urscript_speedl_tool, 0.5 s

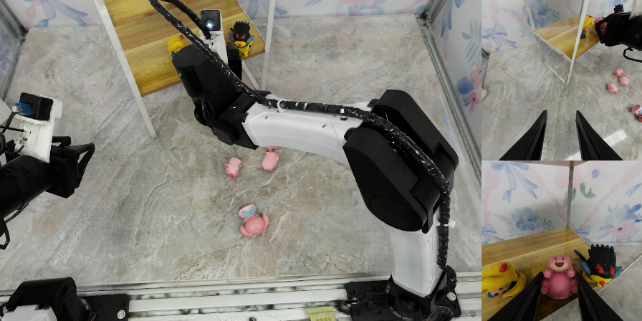R -52 512 504, -2 24 97, 100 1 2, 46. L -277 504 279, 25 57 78, 95 1 -31, 45. Camera 701, 0 89 45, 100 0 0

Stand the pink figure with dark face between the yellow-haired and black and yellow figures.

speedl(in_tool([-0.002, 0.000, 0.000, 0.00, 0.00, -0.01]), a=5) # right
rq_move(137) # right
speedl(in_tool([0.001, 0.001, 0.000, 0.00, 0.03, 0.01]), a=5) # left
rq_move(129) # left
